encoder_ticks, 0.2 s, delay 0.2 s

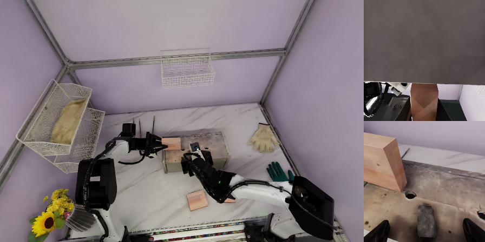R joints 54 90 49 8 34 18, 319 -10 158, 86 25 -45, 29 -96 2, 91. L joints -4 112 73 -23 86 -119, 374 113 191, -4 -100 -6, 100 -4 -2, 21. Camera -50 55 882, 63 -4 -78, -8 -100 -2
2660,3067,2602,2143,2436,2257,91,2003,3318,2881,1784,3027,690,21

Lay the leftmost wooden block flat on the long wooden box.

2629,2900,2648,1963,2312,2182,92,2004,3265,2883,1869,3050,705,0
